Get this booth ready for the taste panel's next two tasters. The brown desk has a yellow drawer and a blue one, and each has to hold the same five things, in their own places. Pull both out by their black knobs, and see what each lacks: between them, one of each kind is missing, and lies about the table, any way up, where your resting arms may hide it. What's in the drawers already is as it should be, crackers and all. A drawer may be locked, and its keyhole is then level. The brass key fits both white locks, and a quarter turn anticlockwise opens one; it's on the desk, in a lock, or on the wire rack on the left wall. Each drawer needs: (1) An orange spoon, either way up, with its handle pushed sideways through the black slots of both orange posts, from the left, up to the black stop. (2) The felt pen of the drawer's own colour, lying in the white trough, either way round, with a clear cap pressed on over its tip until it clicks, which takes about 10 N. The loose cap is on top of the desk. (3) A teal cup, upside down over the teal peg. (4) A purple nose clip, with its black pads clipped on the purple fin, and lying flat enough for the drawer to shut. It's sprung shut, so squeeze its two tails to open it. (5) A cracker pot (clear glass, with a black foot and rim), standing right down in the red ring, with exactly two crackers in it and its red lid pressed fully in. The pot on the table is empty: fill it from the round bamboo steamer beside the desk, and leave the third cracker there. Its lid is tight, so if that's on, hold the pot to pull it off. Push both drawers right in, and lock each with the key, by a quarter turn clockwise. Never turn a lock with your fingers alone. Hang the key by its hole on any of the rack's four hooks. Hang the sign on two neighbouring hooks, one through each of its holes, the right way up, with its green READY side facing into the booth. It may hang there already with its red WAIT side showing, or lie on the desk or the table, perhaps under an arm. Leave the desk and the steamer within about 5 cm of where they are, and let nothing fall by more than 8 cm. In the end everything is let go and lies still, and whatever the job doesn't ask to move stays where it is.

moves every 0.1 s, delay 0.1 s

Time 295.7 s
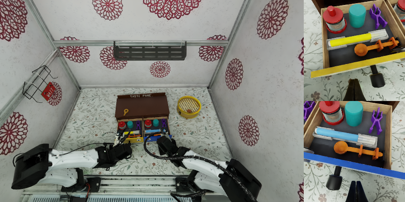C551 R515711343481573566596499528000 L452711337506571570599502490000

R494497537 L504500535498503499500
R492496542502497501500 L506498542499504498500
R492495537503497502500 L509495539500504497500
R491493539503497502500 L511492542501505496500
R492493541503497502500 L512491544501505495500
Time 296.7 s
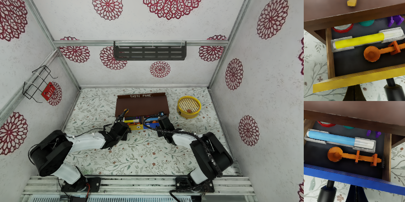C551 R514712370482575564596499528000 L447714362501574567599506492000

R494493523503498502500 L513488529503505494500
R494493521503498503500 L513488527504504494500
R495493522503498503500 L512487528504504494500
R496493519503498502500 L512487527504503493500
R496493514503498502500 L512487522504503493500
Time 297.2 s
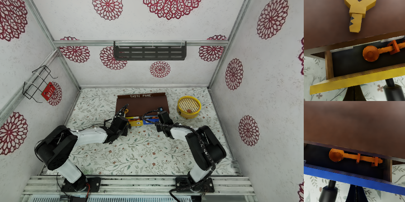C551 R513712377482575564596499528000 L447715369501575566599507490000

R496493513503499502500 L512487521504503493500
R497493514503499502500 L512487521504503494500
R497494516503499502500 L512486523504503494500
R498494516503499502500 L511486524504502494500
R498494514503499502500 L511486522504502494500
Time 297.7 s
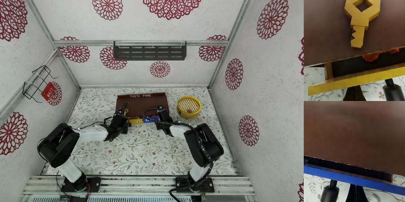C551 R512712380481574564596499529000 L447715372502575566599506490000

R498494510503499502500 L512486519504503494500
R498494508503499502500 L512486516504503494500
R498494507503500502500 L512486515504503493500
R498494507503500502500 L511486515504502493500
R498494507503500502500 L511486515504502494500
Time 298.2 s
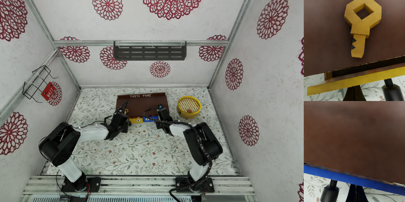C551 R512712382481574564596499529000 L447715374502575566599507490000

R498494507503499502500 L510487513504502495500
R498494506502500502500 L508490510504501496500
R499495505 L504494506503501497500
R499496504 L502497503
R500498502 L501498502
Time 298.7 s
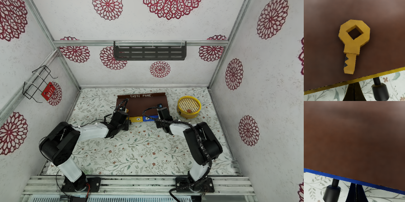C551 R511711383480573565595500530000 L450712377507573568599502488000

R500499502 L500498502
R500499502 L500498502
R500499502 L500498502
L500498502
R500498502 L500498502
R500499501 L500498502
L500498502
L500498502
L500498502
R501492490 L501490489
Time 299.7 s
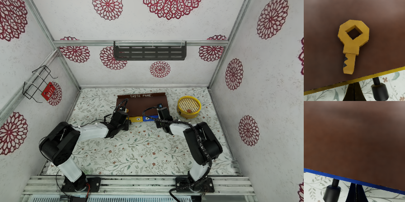C551 R511711383480573565595500530000 L450712377508573568599501487000

R502485479 L502482476
R502485478 L502482475
R495476473502503500540 L485478466497500502500
R487479467500505498540 L467485457491500506500
R480487470498508497529 L453494455486501509500
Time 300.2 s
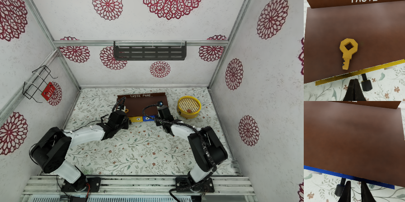C551 R509700383477566571596501529026 L451701375513566574599496487000

R480491478497511496505 L448499458484503509500
R483492488498514495500 L449508461481505510500
R494502490496512494500 L463521461480506510500
R494513489495513493500 L467520460480507510500
R492518489495513492500 L466518459480508509500
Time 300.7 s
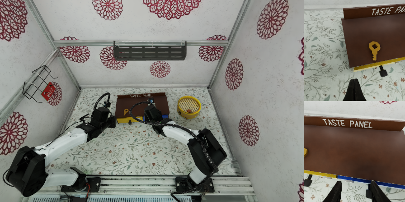C551 R495688381478559578597504524043 L435690371510565575599496489000

R482514491497514492500 L459512458480508508500
R488513490497511492500 L468514461481507507500
R491512492498513492500 L473513460481508506500
R492514493498514492500 L473510461480509505500
R485514495499515491500 L467502461481509504500
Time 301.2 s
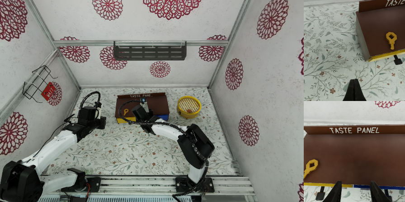C551 R483686384488555583599505511043 L420687366509572569599501486000

R490516490498512491500 L476501466484508503500
R491516490499513490500 L481501464484510502500
R492516492500514490500 L480504462482510501500
R484515495501515490500 L473500461482509501500
R492517490499512489500 L483501463484508500500
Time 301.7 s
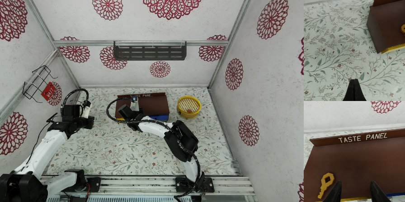C551 R471684387496550586600507500043 L406683363507575565599504484000

R493518490499513489500 L491502463484510499500
R495518491500513488500 L496505464483510498500
R492517493501513488500 L495504466484509497500
R494520489500511487500 L497506468484508496500
R505520486498509486500 L505512470484507495500
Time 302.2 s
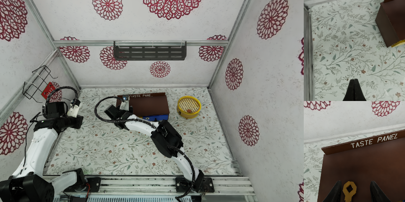C551 R457684390506544590599511488043 L393676359505578562598509482000

R508518487498508486500 L513515472485507494500
R510516488498508486500 L517515474486506494500
R507516489498507487500 L516514475487505494500
R506519486497506486500 L515513476487503494500
R507520485496506485500 L515513477487503494500
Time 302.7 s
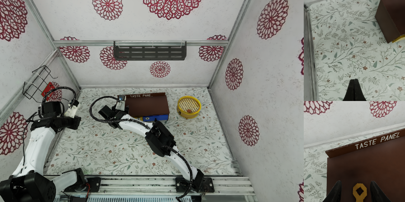C551 R452684392512541590597513481043 L391676358506580560597509478000

R507519485497505485500 L513512478488502494500
R508518486497505485500 L510511481489502495500
R510518486497505485500 L508510483490501496500
R511517486496504485500 L505509486492500497500
R514517484496503485500 L504507489494500498500
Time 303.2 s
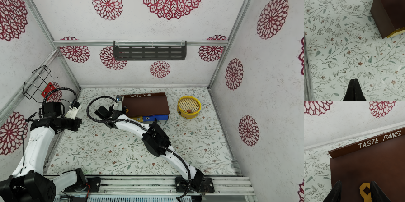C551 R449685392515540590597514478043 L394678354511583554597504476000

R515517484496503485500 L502505493496500499500
R515516484496502485500 L501503496
R514516484496502485500 L500501499
R514516484496502485500
R513516486496501486500
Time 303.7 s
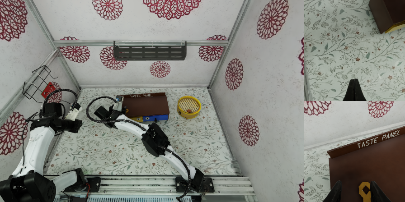C551 R449685391517540590596512477043 L394679352512586550597501476000

R513516490496501488500
R512514494496501490500
R510508497497501493500
R506503499498501496500
R503502500
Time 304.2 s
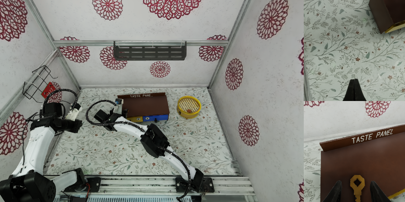C551 R452689388522540589597501476043 L394679352512586550597501476000

hold
hold
R498498501
R498496501
R498495502
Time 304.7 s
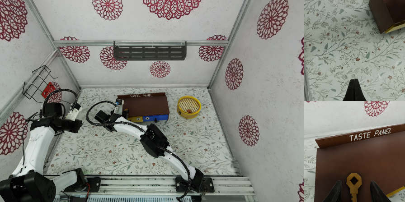C551 R453690388523541588597498475043 L394679352512586550597501476000

R498496501
R498496501
R498498500
hold
hold
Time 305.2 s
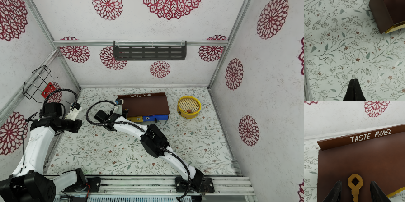C551 R452689388523541588597499475043 L394679352512585551597501476000

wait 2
R501507505
R503512510
R503516512
R505519511
R506520510
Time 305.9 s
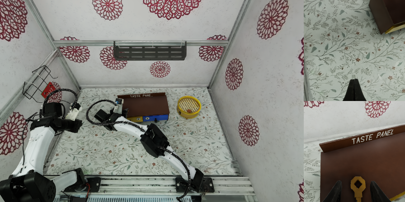C551 R452689389522540589597502475043 L394679352512585551597501476000

R505520508498499498500
R504520507497499498500
R504518506497499498500
R504517506497499498500
R503517506497498498500
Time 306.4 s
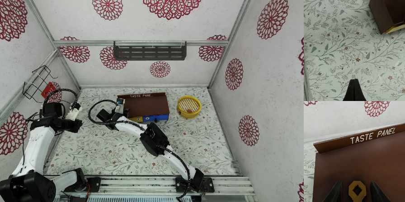C551 R453692392523539589597502474043 L394679352512585551597501476000

R503519506497498498500
R504520505497498498500
R503517504497498498500
R502515502496498498500
R501512502496498498500
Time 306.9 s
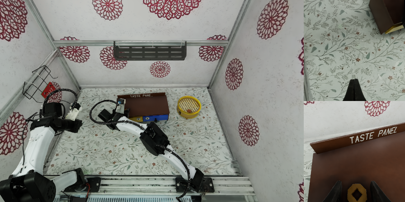C551 R453694394523538589597502474043 L394679352512585551597501476000

R502512501496498498500
R501512501496498498500
R502511501497499499500
R502509501
R501507500
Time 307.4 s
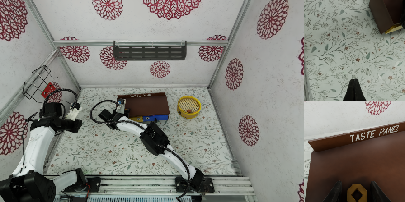C551 R454696394522540589597501475043 L394679352512585551597501476000

R500504500
hold
hold
hold
R500500499500500500475
R500500499500500500475
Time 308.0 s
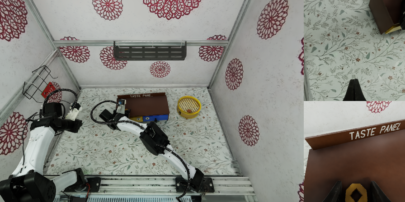C551 R454697394522541588597500476037 L394679352512585551597501476000

R500500499500500500487
R500500499500500500490
R500500499500500499490
R500500499500500500490
R501486498500499500490
R502472496500498499490
R505469487500490499490
R508467478500482500490
R508468471500476501490
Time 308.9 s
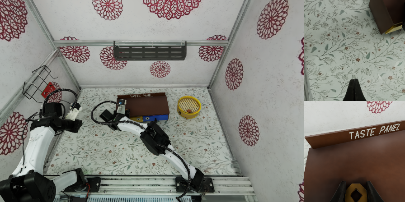C551 R456697392520542589598497479030 L394679352512585551597501476000

R499469473502473505490
R491470476504471508490
R489471475505470509490
R488472474505469509490
R488473473505469509490
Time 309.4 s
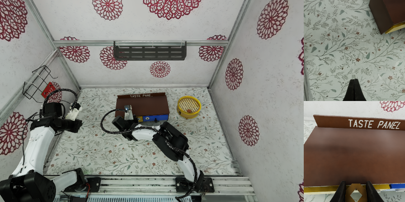C551 R465698380496547588599493509030 L394679352512585551597501476000

R487471473506469510490
R486465474507469512490
R486463475507469513490
R488464476507469513490
R490467475507470513490
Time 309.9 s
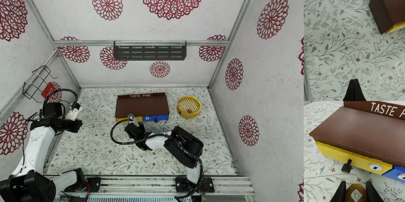C551 R468702367466551579590494543030 L394679352512585551597501476000

R490469473507469512490
R490471472507469512490
R490471472508468512490
R491474471508468512490
R491476470508468512490
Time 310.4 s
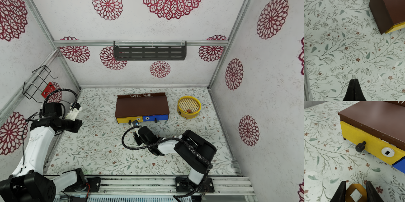C551 R472706356441552562571498570030 L394679352512585551597501476000

R491481469508468512490
R491485468508468513490
R491488470508469513490
R490490474508472512490
R489492479508476511490
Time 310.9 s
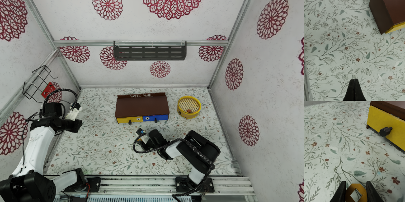C551 R475711345424551541548502587030 L394679352512585551597501476000

R489489484508481510490
R489486488508484510490
R490485491507486510490
R491486493507487509490
R493488493506489508490
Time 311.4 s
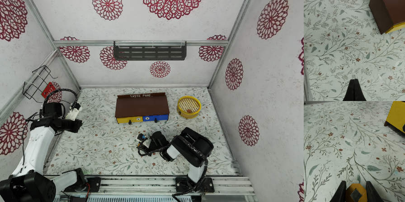C551 R476717338416548525529503596030 L394679352512585551597501476000

R493488494506490507490
R493488494505490507490
R493489495505491507490
R494490495505491507490
R493488496505493507490
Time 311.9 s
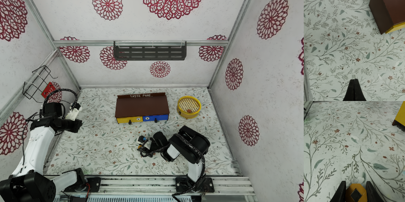C551 R476719336413547518522502598030 L394679352512585551597501476000

R493485499505494507490
R492483501505495507490
R492484501504496506490
R492484501504496506490
R493485501504496506490
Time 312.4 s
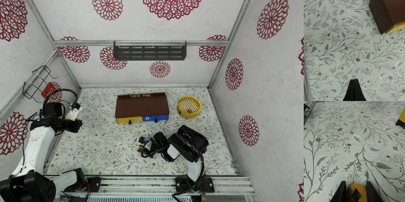C551 R476719335413546516519502598030 L394679352512585551597501476000

R493485502504497506490
R494488503503498504490
R496491503503499503490
R497494503
R497494503
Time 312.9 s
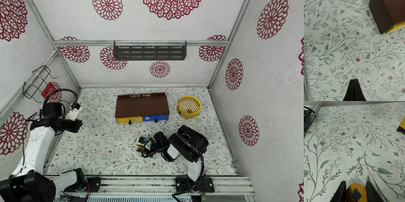C551 R475717334410542514516501599030 L394679352512585551597501476000

R498496503
R499497502
R499498502
hold
hold
hold
